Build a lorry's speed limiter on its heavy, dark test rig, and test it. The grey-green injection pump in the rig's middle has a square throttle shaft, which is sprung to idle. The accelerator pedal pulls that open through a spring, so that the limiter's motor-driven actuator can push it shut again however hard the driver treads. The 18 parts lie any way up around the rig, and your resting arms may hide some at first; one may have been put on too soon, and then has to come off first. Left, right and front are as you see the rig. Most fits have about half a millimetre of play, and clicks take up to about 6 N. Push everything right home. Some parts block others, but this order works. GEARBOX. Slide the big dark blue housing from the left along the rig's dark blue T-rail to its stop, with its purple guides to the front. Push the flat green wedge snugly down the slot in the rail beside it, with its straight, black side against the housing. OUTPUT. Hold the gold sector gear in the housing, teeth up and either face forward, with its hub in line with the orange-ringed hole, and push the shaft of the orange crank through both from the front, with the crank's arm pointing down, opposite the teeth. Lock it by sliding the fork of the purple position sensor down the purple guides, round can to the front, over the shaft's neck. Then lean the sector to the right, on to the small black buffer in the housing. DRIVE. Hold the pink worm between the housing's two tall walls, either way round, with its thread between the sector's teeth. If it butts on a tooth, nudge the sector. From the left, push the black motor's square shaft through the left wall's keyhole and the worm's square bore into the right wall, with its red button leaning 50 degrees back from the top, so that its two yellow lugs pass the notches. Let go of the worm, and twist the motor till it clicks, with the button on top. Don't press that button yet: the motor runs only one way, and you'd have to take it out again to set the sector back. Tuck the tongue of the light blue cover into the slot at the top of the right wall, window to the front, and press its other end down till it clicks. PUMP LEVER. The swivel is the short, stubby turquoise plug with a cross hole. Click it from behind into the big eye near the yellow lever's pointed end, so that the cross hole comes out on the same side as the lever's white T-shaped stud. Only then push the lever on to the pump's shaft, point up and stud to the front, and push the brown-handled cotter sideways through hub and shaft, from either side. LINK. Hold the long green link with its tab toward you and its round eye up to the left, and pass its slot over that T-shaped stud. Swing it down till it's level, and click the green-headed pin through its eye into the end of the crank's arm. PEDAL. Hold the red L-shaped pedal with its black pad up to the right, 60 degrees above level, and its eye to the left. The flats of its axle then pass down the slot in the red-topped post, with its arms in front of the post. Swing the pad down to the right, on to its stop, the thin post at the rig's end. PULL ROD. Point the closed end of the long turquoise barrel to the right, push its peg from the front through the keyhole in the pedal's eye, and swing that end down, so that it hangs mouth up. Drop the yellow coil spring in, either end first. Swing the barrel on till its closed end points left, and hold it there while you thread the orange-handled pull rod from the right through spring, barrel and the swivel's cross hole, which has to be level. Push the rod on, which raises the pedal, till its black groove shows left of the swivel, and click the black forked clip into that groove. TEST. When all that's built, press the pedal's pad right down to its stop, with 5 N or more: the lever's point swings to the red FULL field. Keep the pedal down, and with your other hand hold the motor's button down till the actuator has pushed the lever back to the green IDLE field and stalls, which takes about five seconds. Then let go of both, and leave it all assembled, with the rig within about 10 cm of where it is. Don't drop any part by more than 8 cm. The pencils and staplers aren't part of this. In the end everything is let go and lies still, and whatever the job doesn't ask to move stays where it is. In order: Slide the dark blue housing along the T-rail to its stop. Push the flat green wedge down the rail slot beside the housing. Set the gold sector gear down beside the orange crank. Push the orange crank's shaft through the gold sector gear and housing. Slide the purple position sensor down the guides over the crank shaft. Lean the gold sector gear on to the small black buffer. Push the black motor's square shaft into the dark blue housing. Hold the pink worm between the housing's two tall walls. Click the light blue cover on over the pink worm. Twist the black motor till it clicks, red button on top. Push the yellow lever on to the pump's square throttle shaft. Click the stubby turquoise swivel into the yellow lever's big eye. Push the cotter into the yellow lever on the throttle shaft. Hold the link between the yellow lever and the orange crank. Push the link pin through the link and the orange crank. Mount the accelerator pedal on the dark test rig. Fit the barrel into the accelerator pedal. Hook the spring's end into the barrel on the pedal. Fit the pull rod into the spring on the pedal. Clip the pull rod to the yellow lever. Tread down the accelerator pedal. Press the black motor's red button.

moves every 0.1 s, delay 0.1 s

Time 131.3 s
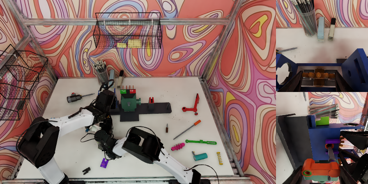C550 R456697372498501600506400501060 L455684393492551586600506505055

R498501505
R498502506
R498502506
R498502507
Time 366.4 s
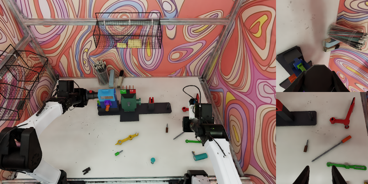C550 R563675347498579561600501501038 L426680393522566571498427568044

L499505497498500500490
L497503499
L496501501497499500490
L498501501497499500490
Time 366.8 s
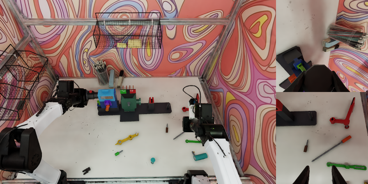C550 R563675347498579561600501501038 L426680393522566572498427568044

hold
hold
hold
hold
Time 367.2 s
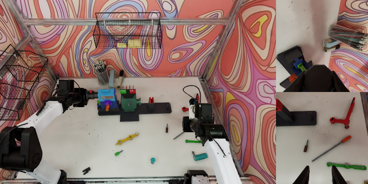C550 R563675347498579561600501501038 L426680393522568570498428570044

L500501500500500500514
L502501500500500500514
L502501499500501500511
L501501498
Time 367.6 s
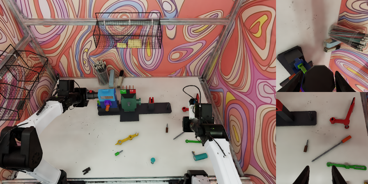C550 R563675347498579561600501501038 L426680393522568570497429570056

L498497492499501500500
L497494487498501500500
L496488481
L494479477
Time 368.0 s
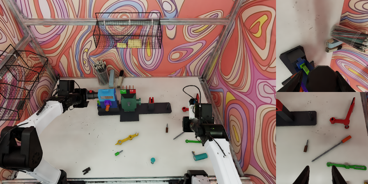C550 R563675347498579561600501501038 L426681392522570568497431572056

L493474477502501500500
L494475480503501500500
L496484486
L498493491
